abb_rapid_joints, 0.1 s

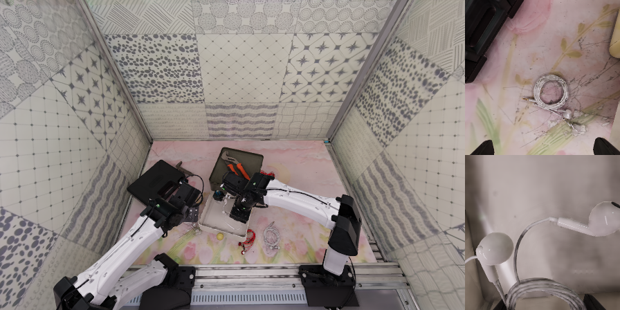R joints 60 104 93 -66 0 -11, 198 33 155, 9 20 -98, 94 -35 2, 55. L joints -32 55 51 -64 -24 -25, 206 253 168, 48 14 -87, 0 -99 -17, 77. Camera -101 57 878, 64 0 -77, -1 -100 0
T_ROB_R: MoveAbsJ [59.5,104.4,93.4,-65.7,-0.2,-10.7], vmax, fine, tool0;
T_ROB_R: g_MoveTo 54.7;
T_ROB_L: MoveAbsJ [-32.1,55.2,51.0,-64.2,-23.7,-25.2], vmax, fine, tool0;
T_ROB_L: g_MoveTo 76.8;

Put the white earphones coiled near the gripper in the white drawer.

T_ROB_R: MoveAbsJ [60.1,104.5,89.4,-60.6,0.5,-10.4], vmax, fine, tool0;
T_ROB_R: g_MoveTo 35.1;
T_ROB_L: MoveAbsJ [-20.1,58.4,49.4,-56.8,-12.8,-8.3], vmax, fine, tool0;
T_ROB_L: g_MoveTo 77.9;
